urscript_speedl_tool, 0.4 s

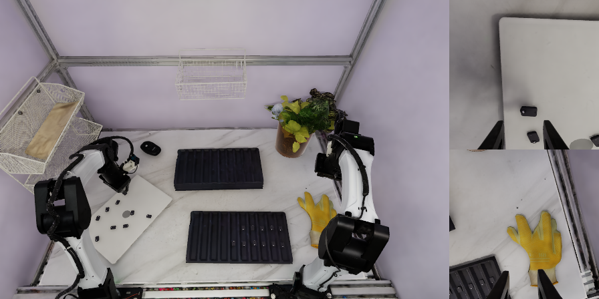R 347 692 459, 8 96 28, 96 0 -29, 27. L -410 853 496, -1 100 6, 84 4 -54, 34. Camera 905, 0 77 63, 100 0 0

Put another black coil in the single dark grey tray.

speedl(in_tool([0.000, 0.000, 0.000, 0.00, 0.00, 0.00]), a=5) # right
rq_move(182) # right
speedl(in_tool([-0.014, 0.013, 0.054, -0.09, -0.12, 0.02]), a=5) # left
rq_move(161) # left
